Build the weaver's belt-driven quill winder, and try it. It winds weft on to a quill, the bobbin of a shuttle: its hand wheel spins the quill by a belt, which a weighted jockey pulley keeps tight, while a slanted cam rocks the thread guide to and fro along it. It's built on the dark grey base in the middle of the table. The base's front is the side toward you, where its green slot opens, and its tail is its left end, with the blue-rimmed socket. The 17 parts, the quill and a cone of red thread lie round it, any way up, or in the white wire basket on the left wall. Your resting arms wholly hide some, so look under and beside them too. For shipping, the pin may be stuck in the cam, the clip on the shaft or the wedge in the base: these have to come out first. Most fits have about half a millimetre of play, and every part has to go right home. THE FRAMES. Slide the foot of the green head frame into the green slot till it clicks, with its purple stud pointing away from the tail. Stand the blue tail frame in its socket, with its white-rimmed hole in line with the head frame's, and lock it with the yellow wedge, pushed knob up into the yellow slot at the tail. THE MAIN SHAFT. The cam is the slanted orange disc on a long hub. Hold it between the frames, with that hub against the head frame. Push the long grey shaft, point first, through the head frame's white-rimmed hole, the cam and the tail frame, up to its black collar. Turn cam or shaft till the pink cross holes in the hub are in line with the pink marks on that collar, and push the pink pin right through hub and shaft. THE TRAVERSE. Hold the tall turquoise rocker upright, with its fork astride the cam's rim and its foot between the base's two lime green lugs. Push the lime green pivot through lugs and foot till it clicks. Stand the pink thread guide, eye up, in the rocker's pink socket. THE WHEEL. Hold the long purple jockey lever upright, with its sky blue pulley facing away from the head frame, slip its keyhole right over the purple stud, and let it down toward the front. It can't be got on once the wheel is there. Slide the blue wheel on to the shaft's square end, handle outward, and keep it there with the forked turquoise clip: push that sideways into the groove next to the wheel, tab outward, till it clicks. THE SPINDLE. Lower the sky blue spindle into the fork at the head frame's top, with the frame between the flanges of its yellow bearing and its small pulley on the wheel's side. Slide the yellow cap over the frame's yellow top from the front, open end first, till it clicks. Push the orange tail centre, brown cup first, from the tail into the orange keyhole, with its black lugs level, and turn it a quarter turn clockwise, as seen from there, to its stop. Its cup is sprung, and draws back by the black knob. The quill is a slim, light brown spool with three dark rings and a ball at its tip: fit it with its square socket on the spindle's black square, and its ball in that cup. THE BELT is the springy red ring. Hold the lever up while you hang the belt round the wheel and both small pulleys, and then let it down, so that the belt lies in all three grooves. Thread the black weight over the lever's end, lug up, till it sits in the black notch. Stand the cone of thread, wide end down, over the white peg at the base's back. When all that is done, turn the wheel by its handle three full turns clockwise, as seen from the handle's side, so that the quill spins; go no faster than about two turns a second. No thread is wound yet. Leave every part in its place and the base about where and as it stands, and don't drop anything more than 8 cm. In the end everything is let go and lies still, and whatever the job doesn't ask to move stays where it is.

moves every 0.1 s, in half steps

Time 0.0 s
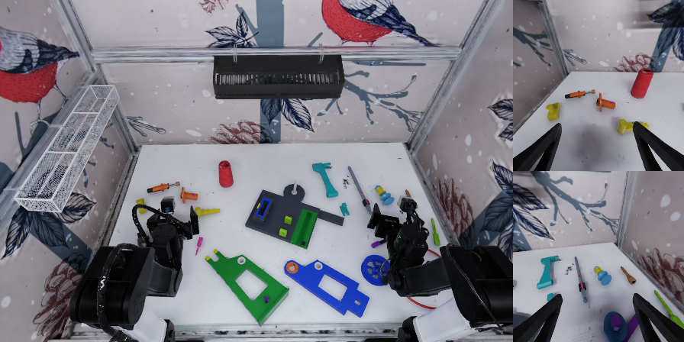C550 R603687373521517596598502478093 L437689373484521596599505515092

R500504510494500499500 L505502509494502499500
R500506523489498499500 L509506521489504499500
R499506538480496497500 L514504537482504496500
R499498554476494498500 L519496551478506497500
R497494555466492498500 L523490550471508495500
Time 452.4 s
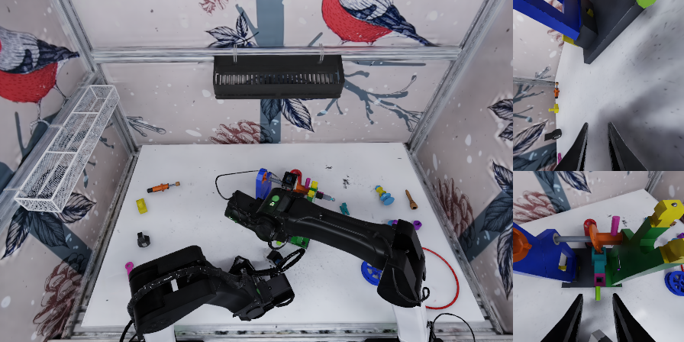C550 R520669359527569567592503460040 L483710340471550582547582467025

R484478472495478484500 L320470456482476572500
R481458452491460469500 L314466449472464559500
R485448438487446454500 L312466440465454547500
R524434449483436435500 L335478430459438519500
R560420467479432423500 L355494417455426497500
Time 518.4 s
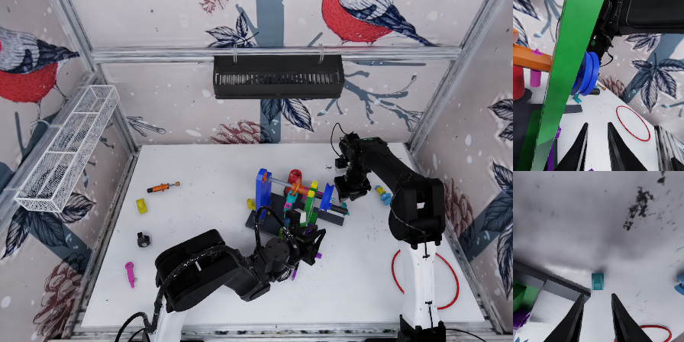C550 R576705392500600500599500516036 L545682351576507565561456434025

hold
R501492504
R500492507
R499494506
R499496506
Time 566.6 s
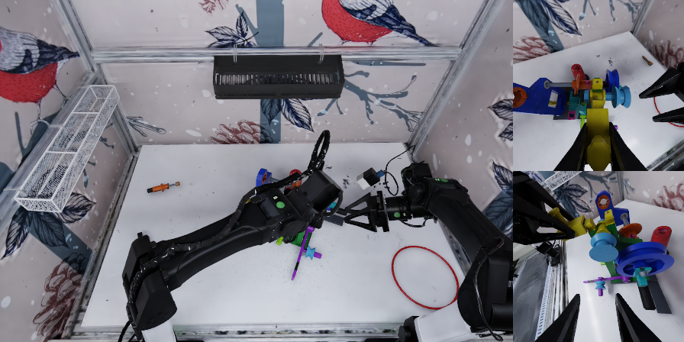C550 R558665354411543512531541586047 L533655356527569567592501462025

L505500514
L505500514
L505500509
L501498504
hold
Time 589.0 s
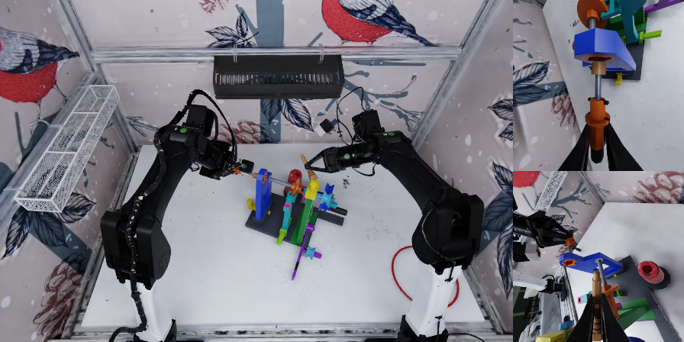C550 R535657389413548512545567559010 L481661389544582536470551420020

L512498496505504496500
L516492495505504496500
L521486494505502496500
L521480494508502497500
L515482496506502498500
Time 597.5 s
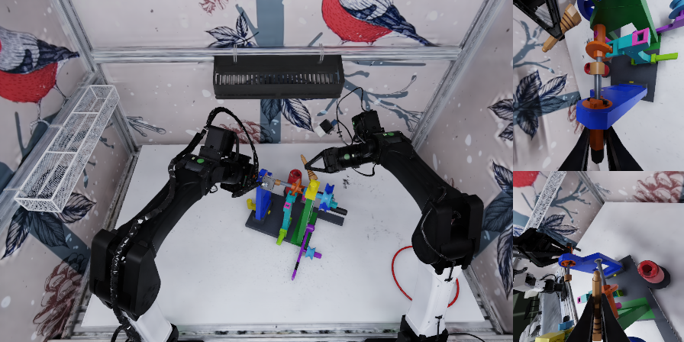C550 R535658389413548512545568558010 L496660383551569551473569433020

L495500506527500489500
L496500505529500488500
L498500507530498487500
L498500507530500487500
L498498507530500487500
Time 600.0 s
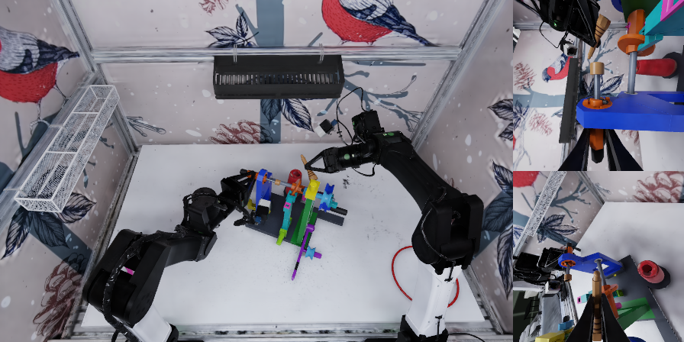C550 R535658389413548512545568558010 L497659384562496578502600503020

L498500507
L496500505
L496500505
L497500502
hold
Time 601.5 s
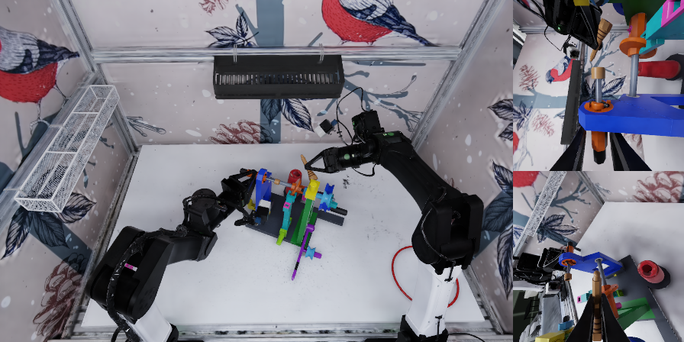C550 R535658389413548512545568558010 L497659384563494577503600506030

L498502504
hold
hold
L498494501
L498492501
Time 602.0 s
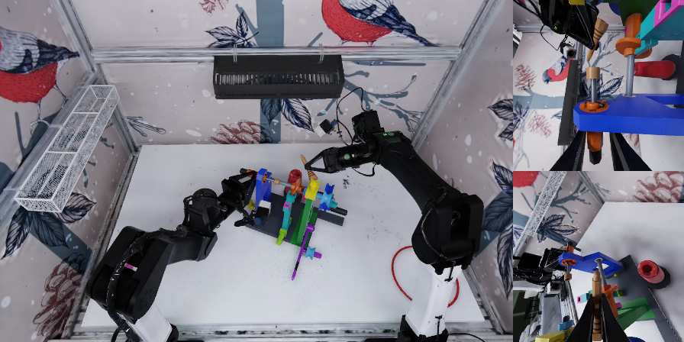C550 R535658389413548512545568558010 L497660384563495577502600504030

L498492501
L500492500
L500492500
L500494500
L500494500
L500496500
hold
L498496501497502500500
L496496501493506500500
L494498502485510504500
L491500502481514505500
L494504499476520505500
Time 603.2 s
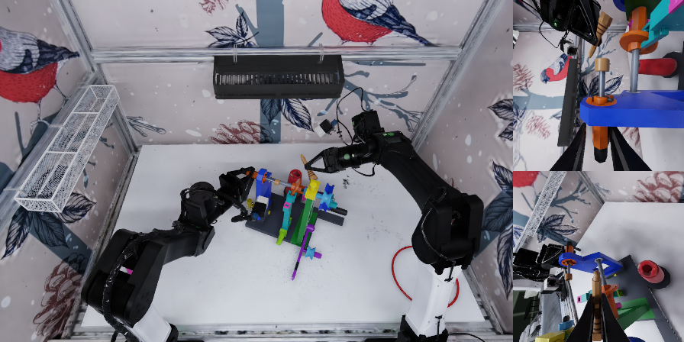C550 R535658389413548512545568558010 L496658386565499576501600500030

L496512495472522506500
L498512494469522506500
L498512491469522506500
L498512491471524505500
L495512491471522505500
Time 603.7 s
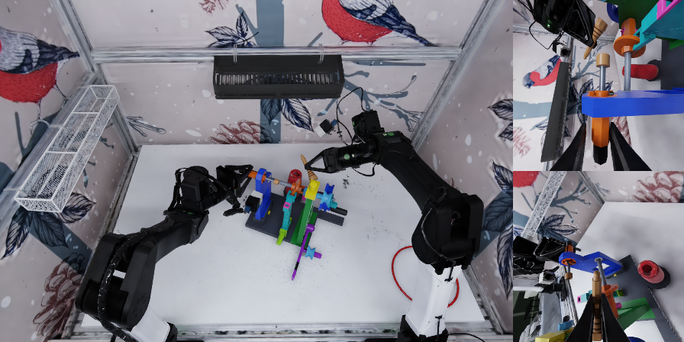C550 R535658389413548512545568558010 L494659387572513568496599486030

L497510490472522506500
L497510490472522506500
L496510488474522505500
L494510489474522505500
L495510491476522505500
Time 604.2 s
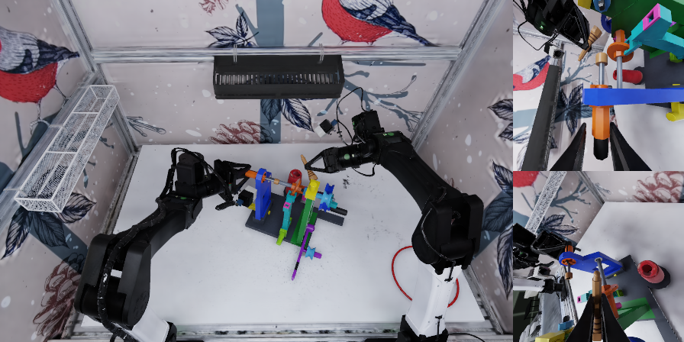C550 R535658389413548512545568558010 L493659387577525558490595471030

L495510494476522505500
L495510494477522503500
L494510495477520503500
L494510495478520501500
L494510495478518501500
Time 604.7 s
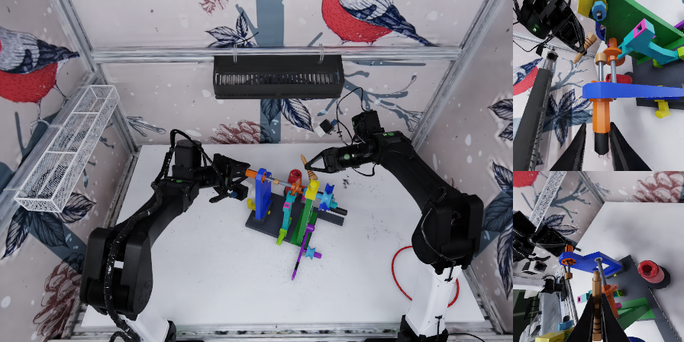C550 R535658389413548512545568558010 L492659388581535547484591461030

L494510495481516502500
L492510493483514501500
L495510494487512500500
L495510494490510497500
L498510494492508496500
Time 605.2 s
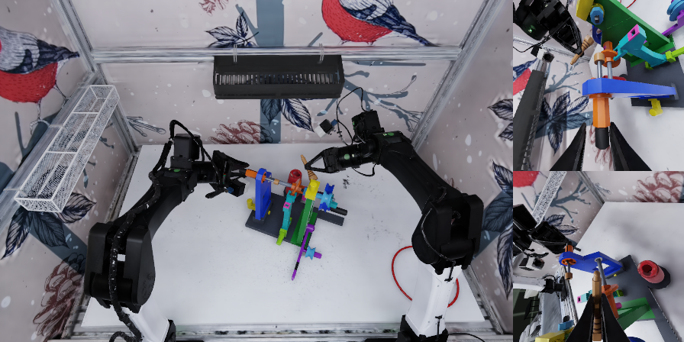C550 R535658389413548512545568558010 L491659388582539541480588457030

L500510493492506496500
L501510494492506496500
L501510494493506498500
L502510496493504498500
L504510495
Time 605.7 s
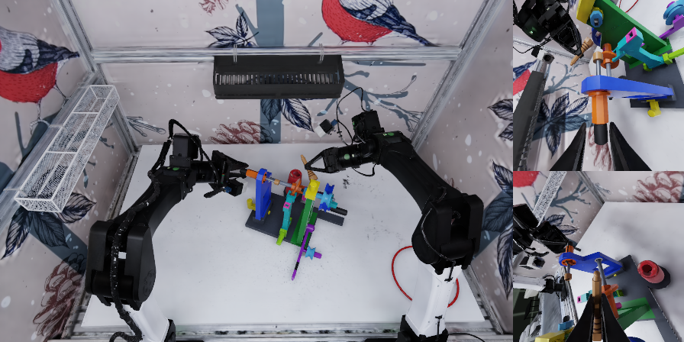C550 R535658389413548512545568558010 L491660388584539538480587456030

L502506496
L502504496
L502504499
L502504499
hold
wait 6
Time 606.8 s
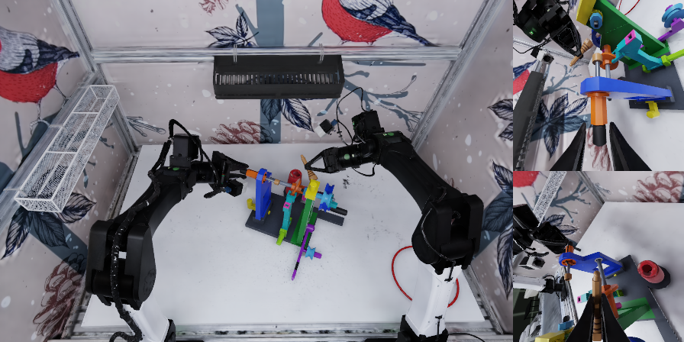C550 R535658389413548512545568558010 L491660387584539538480587455030

L496504501
L494506502496498498500
L494506502
L497506502
L497504502
L497504502
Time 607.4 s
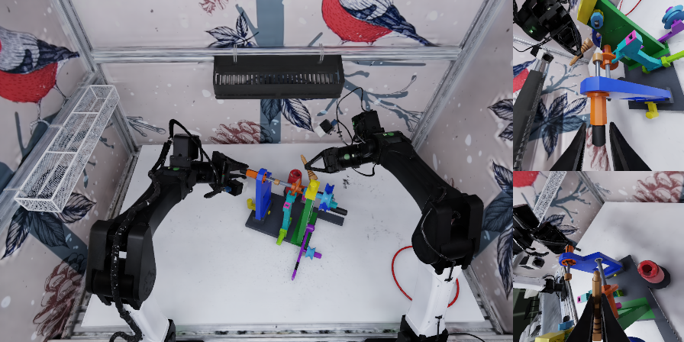C550 R535658389413548512545568558010 L491660387584539537481586454030

L498504501500500500480
L497502500500500500480
L498502501500500500489
L497502502500500500495
L497502502500500500495
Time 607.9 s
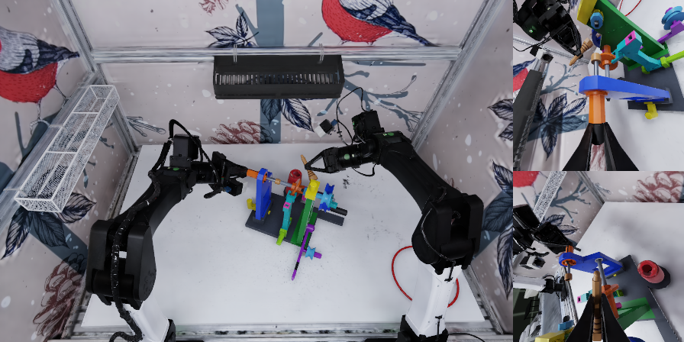C550 R535658389413548512545568558010 L491660387584539537481586453015

L498502501500500500495
L498500501501500502505
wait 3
L500500500506500498500
L502500499509500495500
L502500499515500493500
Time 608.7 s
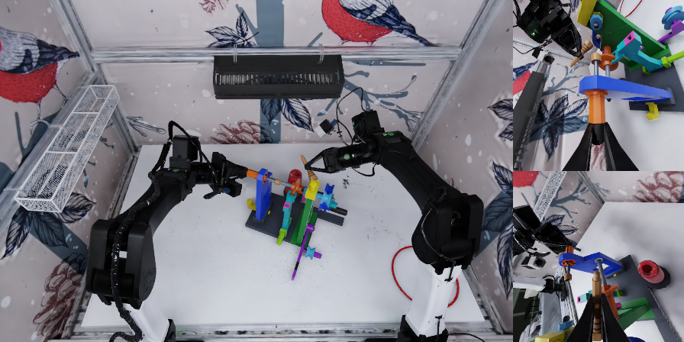C550 R535658389413548512545568558010 L491660387586536537482588456015

L500498500520498493500
L500498500522496493500
L502498499522496493500
L500498500522496493500
L500498500521496491500
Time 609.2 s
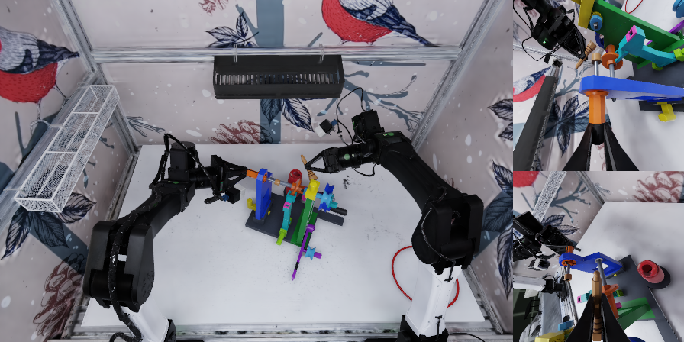C550 R535658389413548512545568558010 L491660387588525541487594469015

L500498500521496491500
L500498500521496491500
L500498500521496491500
L500498500521496491500
L500498500521498491500
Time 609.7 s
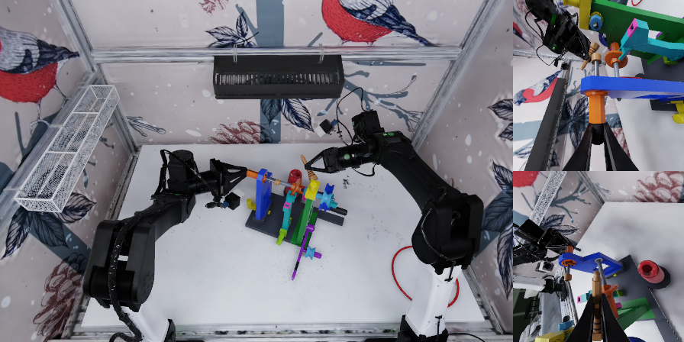C550 R535658389413548512545568558010 L491660387588515545493598483015

L501498502520498490500
L501498502520498490500
L500498500520498490500
L498498501520498490500
L498498501520498490500
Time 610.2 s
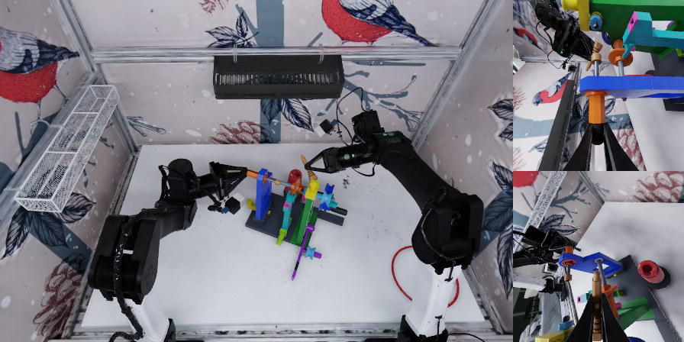C550 R535658389413548512545568558010 L492659388589504546498600496015

L498498501520498490500
L498496501520496490500
L498496501515496491500
L498498501514496492500
L500496500512498496500
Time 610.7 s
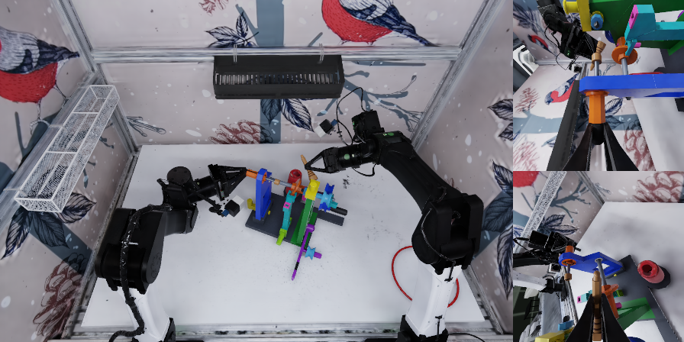C550 R535658389413548512545568558010 L491659388589495546503600505015

L502496499510498497500
L502496499509498498500
L502496499507498500500
L502496499507498500500
L502496499504498499500
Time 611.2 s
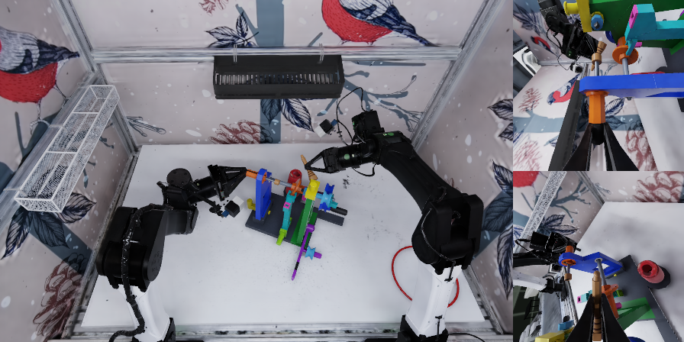C550 R535658389413548512545568558010 L491659388589493545504600506015

hold
hold
L500496503
L500498503
L498498504
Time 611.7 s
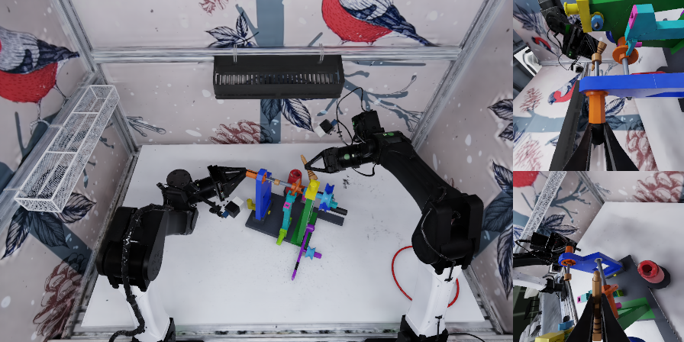C550 R535658389413548512545568558010 L491659388589493546505600507015

L498498504
L498498504
L492498506
L482498509
L479498511
L474498512
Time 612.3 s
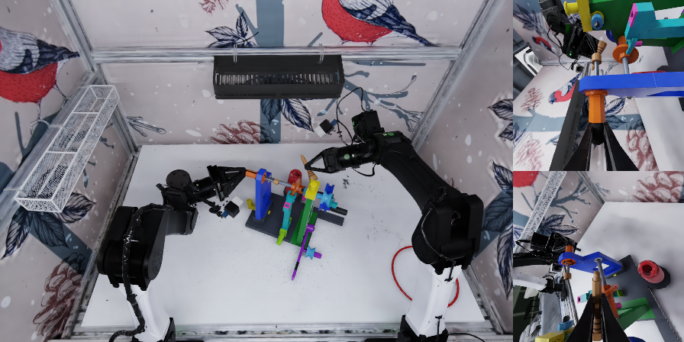C550 R535658389413548512545568558010 L490659388588492546505600508015

L473498514
L479498511
L480498510498500501500
L479498511
L473498514
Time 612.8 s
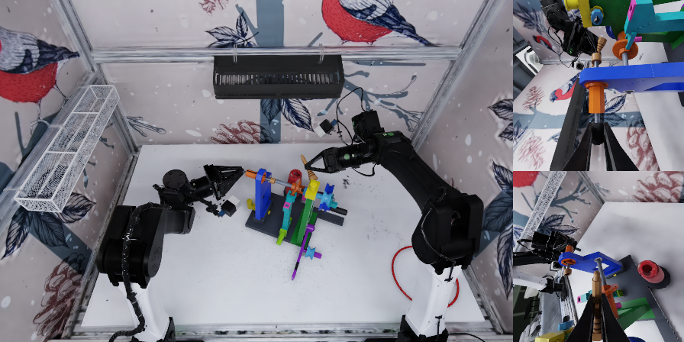C550 R535658389413548512545568558010 L488659389588492546505600508015

L477498513
L480498510
L486498508
L486498508
L486498508
L486498508
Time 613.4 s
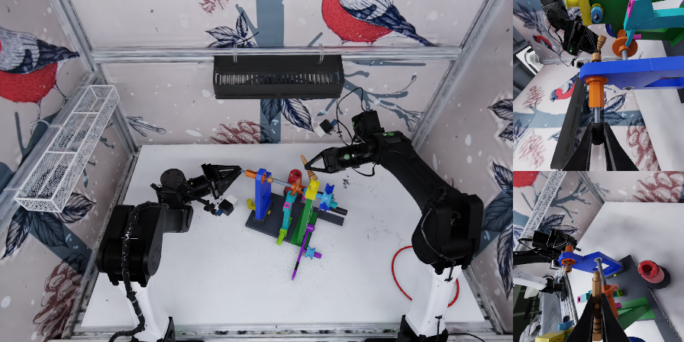C550 R535658389413548512545568558010 L486659390588492546505600509015

L489498506
L494498505
L497498502
hold
hold
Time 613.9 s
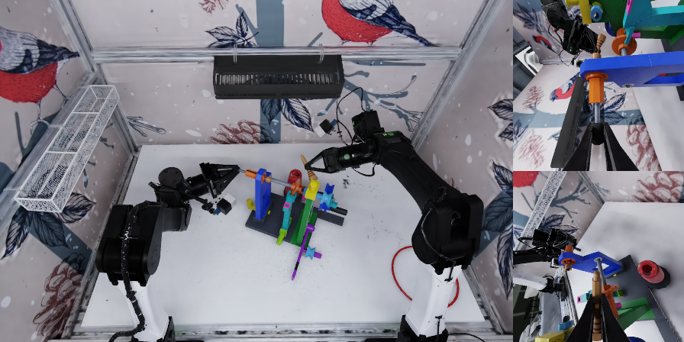C550 R535658389413548512545568558010 L485659390589492546504600509015

hold
R498496507507502490500
R496494511514502479500
R493482518527504459500
R495474524539506445500
R504468522550508427500
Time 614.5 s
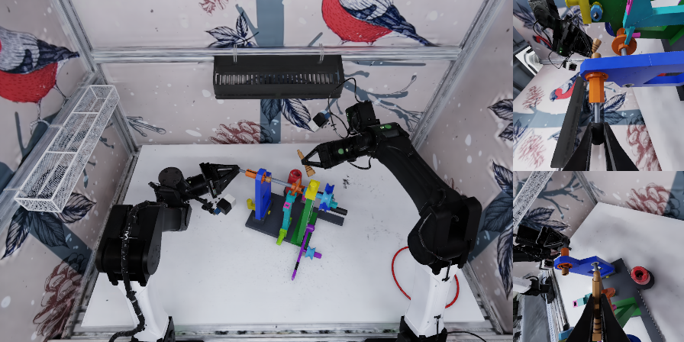C550 R533653391423560521556550566010 L485659390589492546504600509015

R516470518553510414500
R525474509555510407500
R532476503554510406500
R527492492551508408500
R520490487551506413500
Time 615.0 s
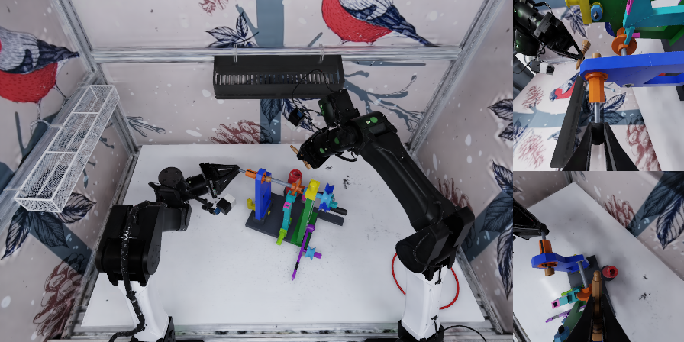C550 R529647390459580544567493574010 L485659390589492546504600508015

R503490478552502423500
R492484470553498431500
R487480467552496443500
R482470473553496454500
R483468478552496465500
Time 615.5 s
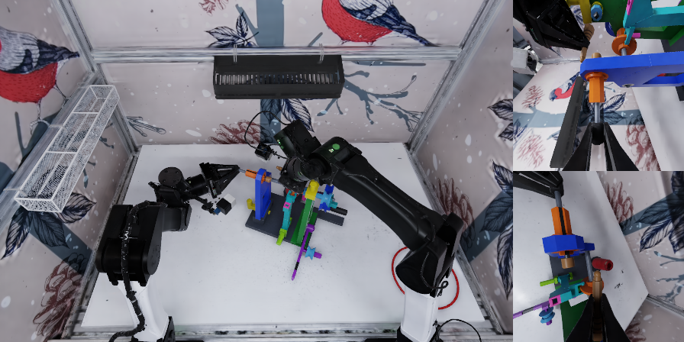C550 R521652379486580559547453575010 L485659390589492546504600508015

R484468479548498473500
R493470488541500484500
R499468498534502492500
R509472508529506498500
R510476513522506503500
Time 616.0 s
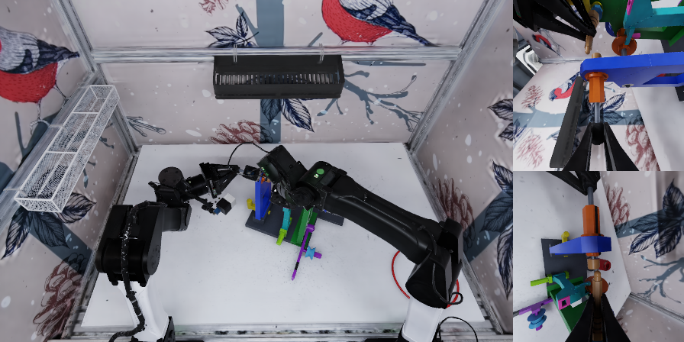C550 R518656374493572569536437569010 L485659390589493546504600507015

R511482511519506505500
R507484510518504507500
R507486510516504508500
R506484511516504508500
R505474509515504509500
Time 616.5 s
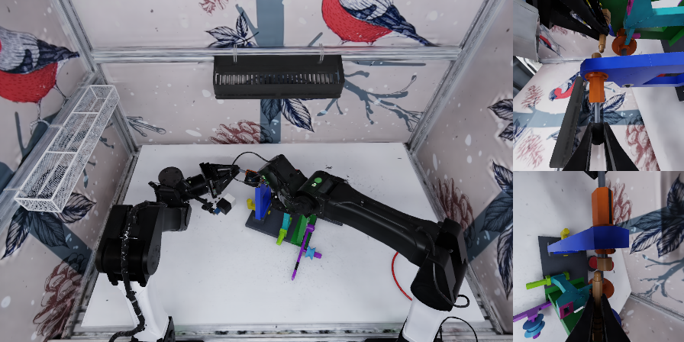C550 R519662374494571570535436568010 L485659390589493546504600507015

R505466509513504507500
R505460509513504507500
R506460508513504507500
R506460508513504507500
R508460507513504507500
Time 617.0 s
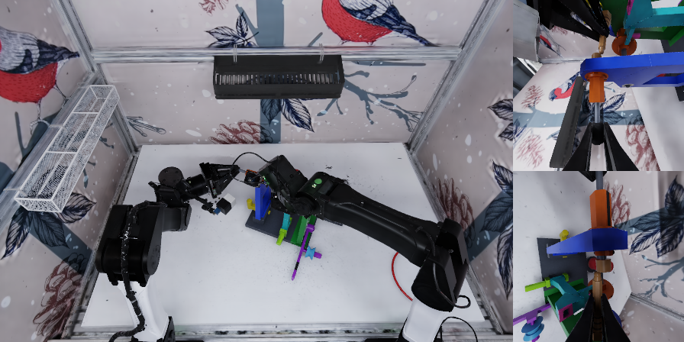C550 R519660375493570571537435567010 L485659390589493546504600507015

R508466507511504504500
R506480505507504502500
R502496503
hold
hold
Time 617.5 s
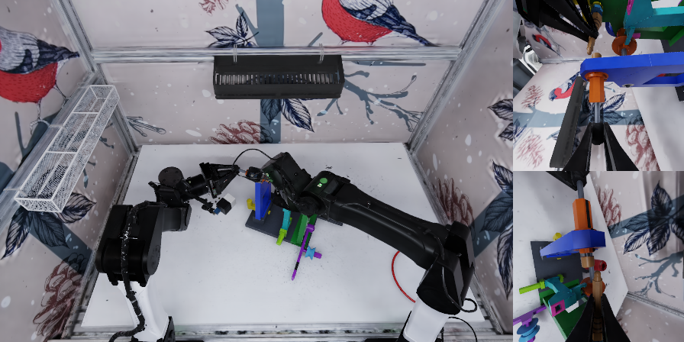C550 R520656375493566575539433563010 L485659390589493546504600507015

R498504501
R498504501
R498504501
R498504501
R498504501
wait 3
R499504498499500498500
R499504496498502497500
R502506496497502492500
R506508495495502491500
R510508493496500488500
R514508492495500486500
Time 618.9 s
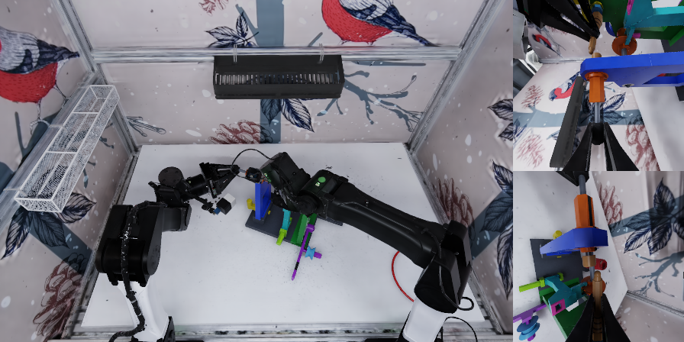C550 R520657375495567574537433564010 L485659390588493546504600507015

R512508493495500486500
R512508493495500484500
R512510493495500484500
R512510493494500482500
R514510492494500482500
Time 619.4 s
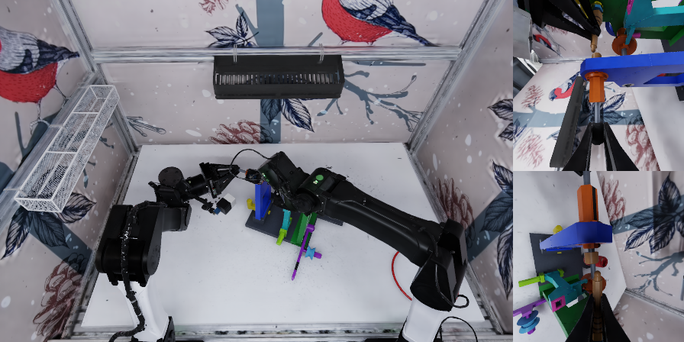C550 R521657375499569572535433565010 L485659390588493546504600507015

R515510493495500484500
R515508493496500485500
R515506493496500488500
R512506496497500490500
R512506496497500490500
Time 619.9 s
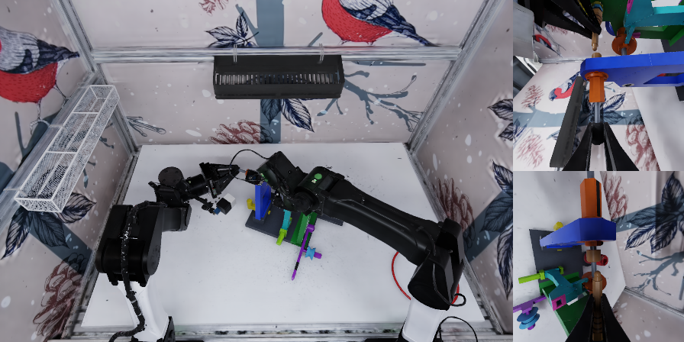C550 R521658374500570571533433566010 L485659390588493546504600507015

R512506496497500490500
R512506496497500490500
R510506497498500491500
R506504498500500493500
hold
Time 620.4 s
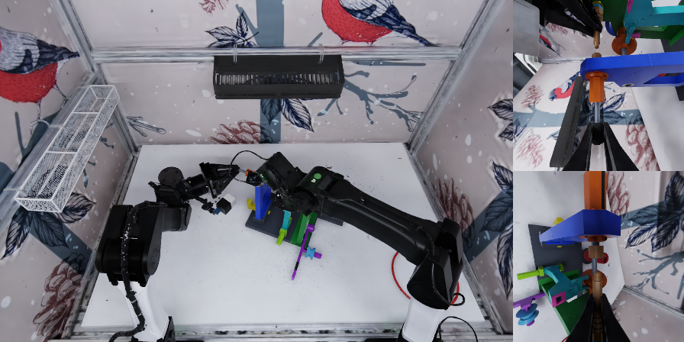C550 R522658374503571571531432567010 L485659390588493546504600507015

hold
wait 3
L510500497
L518500494
L520500493
L524500492
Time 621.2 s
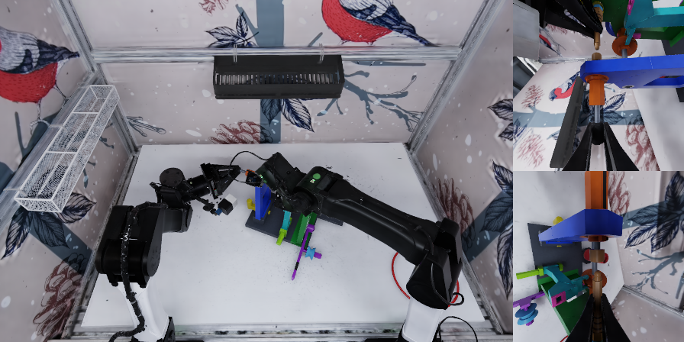C550 R522658374503571571530432567010 L486659390588492547505600508015

L524500492
L525500491500504500500
L525500491
L527500489
L524500489
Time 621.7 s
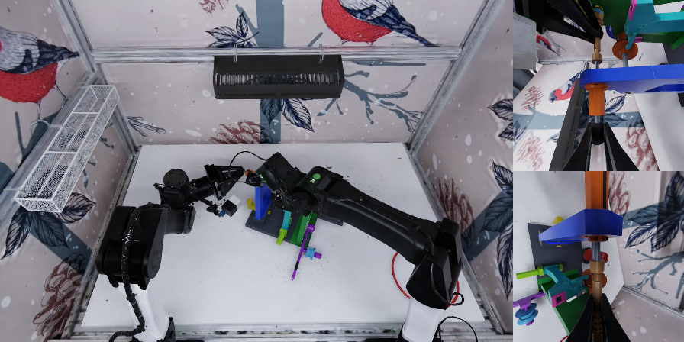C550 R522658374503571571530432567010 L489659389588492547505600508015

L521500491
L517500492
L515500493
L515500493
L515500493
L515500493
L514500495
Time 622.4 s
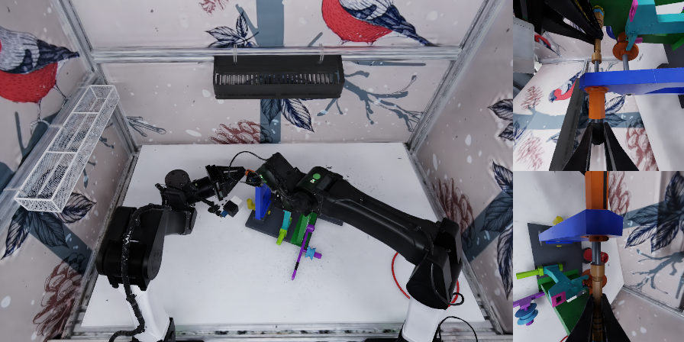C550 R522658374503571571530432567010 L490659388588492547505600507015

L511500494
L508500497
L508500497
L506500495
L506500495
L506500495
L506500495
L505500496
L505500496
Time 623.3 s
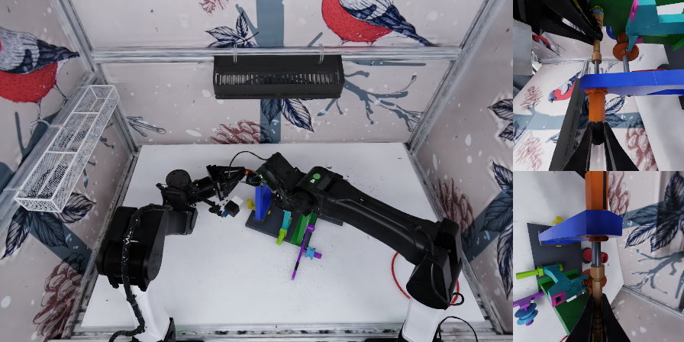C550 R522658374503570571530432566010 L490659388588492547505600507015

hold
hold
hold
R502502499498500501514 L500500497501504502515
R502502499498500501514 L500500497501504502515
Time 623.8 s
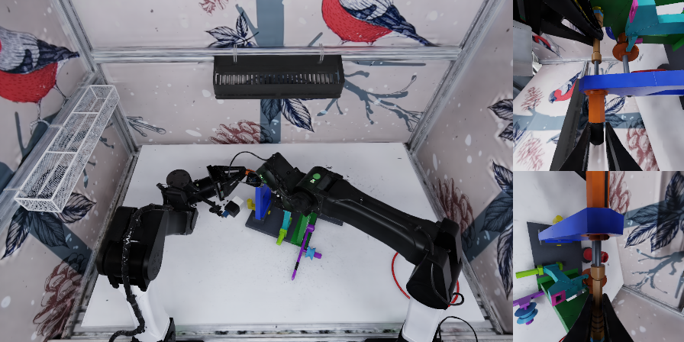C550 R523658374505571570529432567018 L491659388588492547504600508024

R500500500498500501509 L500500497500504500510
R492498503
R491496505502498506500
R488496504503498508500
R488496504503498508500
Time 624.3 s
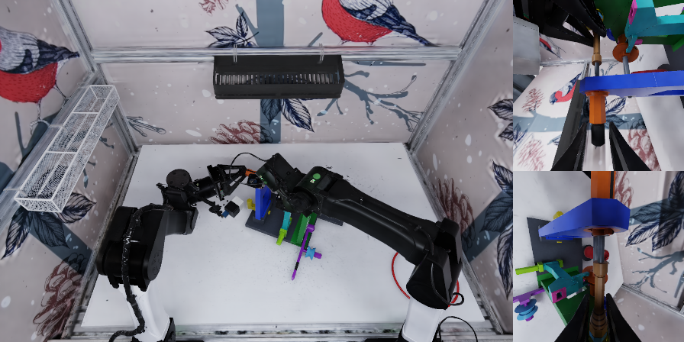C550 R523659373505571570528432567023 L491659388588492546504600509029

R490496503502498506500
R494498502
hold
hold
hold
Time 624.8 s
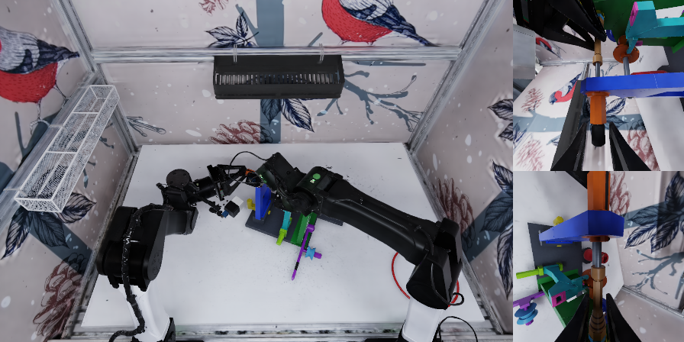C550 R522658374503571571529432567023 L491659388589492546505600508029

hold
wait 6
R500486487 L481506495
R496474475 L460506488498498501500
R497456460499504506500 L441510485490494497500
R490438445498504514500 L427514483481490495500
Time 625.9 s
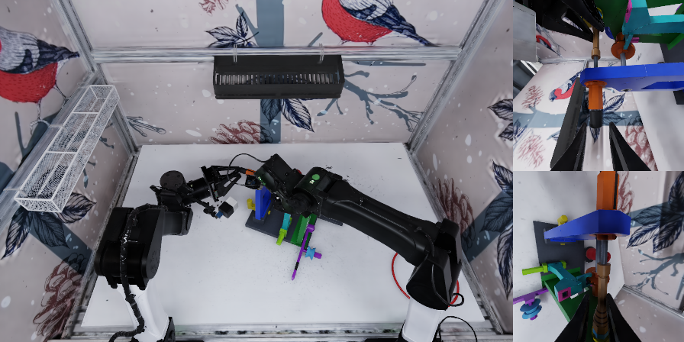C550 R521658371503572569529433568023 L485661388588493548505600505029

R495424431495510539500 L422510500458482484500
R502422420489516559500 L419500517442474477500
R519426413478522580500 L413502531422464467500
R525442408469524592500 L406514542407456461500
R535472410463522594500 L398528541398448452500
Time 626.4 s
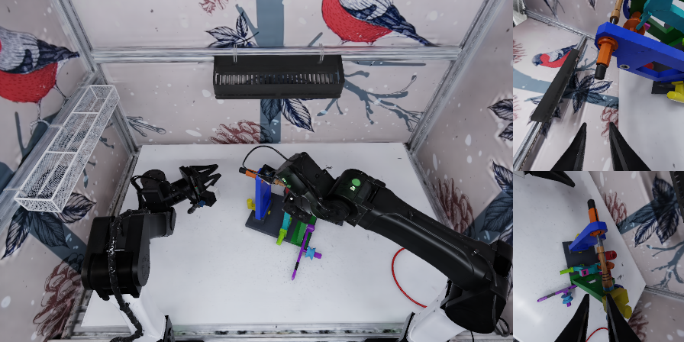C550 R524645356480574564557455569023 L469663392577502564522593470029

R536490422462522595500 L394536539394444450500
R538508441466520587500 L393544522394440448500
R533514452472516582500 L393548509396436446500
R527526466479510571500 L396556486399432447500
R523532475486506567500 L400562471401430447500
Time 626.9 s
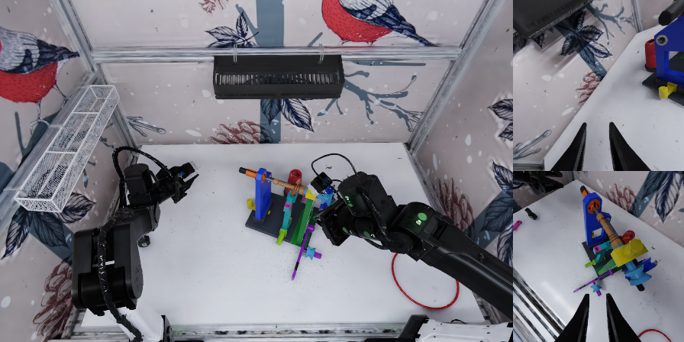C550 R539653344457572555577498563023 L449672395554528580563550440029

R514540492492504559500 L407572448403426449500
R507546502497500552500 L412576431402424452500
R496542518503496543500 L424584404404422458500
R490538530508494537500 L434590384402422462500
R486520534512492529500 L443596357404420470500
